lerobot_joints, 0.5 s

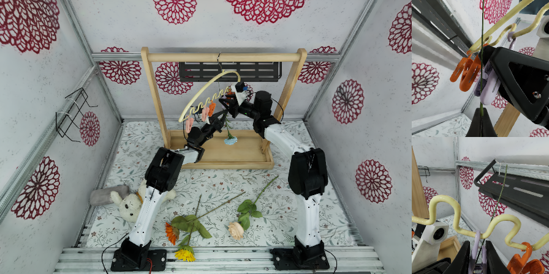R joints 16 125 106 17 -40 -3, 566 -26 327, 56 83 -1, 83 -56 6, 20. L joints -26 143 96 74 21 -46, 549 -38 263, 57 -69 44, -79 -33 52, 1. Camera -122 59 891, 64 -1 -77, -1 -100 0
{"right_j1.pos": 16.1, "right_j2.pos": 124.8, "right_j3.pos": 106.2, "right_j4.pos": 16.6, "right_j5.pos": -39.6, "right_j6.pos": -3.2, "right_grip.pos": 21, "left_j1.pos": -26.3, "left_j2.pos": 142.7, "left_j3.pos": 95.8, "left_j4.pos": 74.2, "left_j5.pos": 21.0, "left_j6.pos": -45.9, "left_grip.pos": 1}

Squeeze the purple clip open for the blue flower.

{"right_j1.pos": 16.2, "right_j2.pos": 123.7, "right_j3.pos": 105.2, "right_j4.pos": 15.3, "right_j5.pos": -39.5, "right_j6.pos": -4.9, "right_grip.pos": 19, "left_j1.pos": -26.3, "left_j2.pos": 142.8, "left_j3.pos": 95.9, "left_j4.pos": 74.6, "left_j5.pos": 21.0, "left_j6.pos": -45.9, "left_grip.pos": 0}
